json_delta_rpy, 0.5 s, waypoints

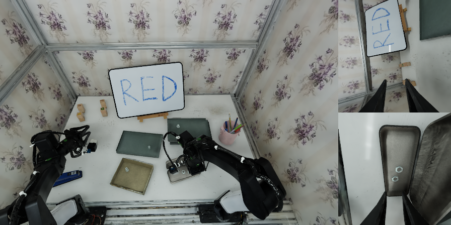R 183 -184 58, 6 2 -100, 95 31 6, 28. L 326 307 191, 87 -41 -27, -26 10 -96, 34. Camera -146 -66 863, 65 -2 -76, -2 -100 0

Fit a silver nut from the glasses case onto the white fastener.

{"right": {"position": {"x": 8.8, "y": 7.7, "z": -26.2}, "rotation": {"roll": 0.9, "pitch": -1.4, "yaw": 0.0}, "grip": 0.31}, "left": {"position": {"x": -0.1, "y": 0.0, "z": -0.3}, "rotation": {"roll": 0.1, "pitch": -0.2, "yaw": 0.3}}}
